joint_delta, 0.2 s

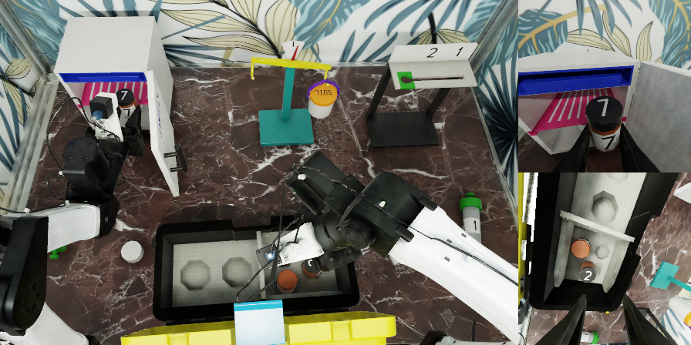R joints 47 81 78 -72 0 -66, 199 -95 188, 15 19 -97, 91 36 21, 48. L joints -3 102 41 58 4 1, 485 262 168, 99 -14 -8, -15 -99 -1, 37. Camera -3 -2 843, 45 0 -89, -1 -100 0

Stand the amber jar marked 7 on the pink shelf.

R515491454499515434499 L503503499498502501490
